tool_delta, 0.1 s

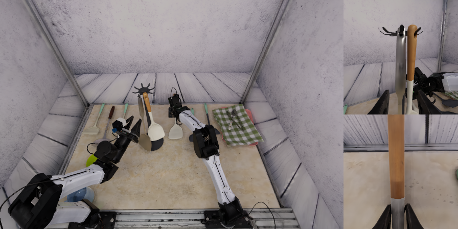R 24 839 774, -4 71 70, 100 3 2, 16. L -168 586 489, 42 -29 86, 90 -2 -45, 37. Camera 891, 0 74 67, 100 0 0

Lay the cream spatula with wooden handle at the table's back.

R476504518496495499495 L479502497500495503501
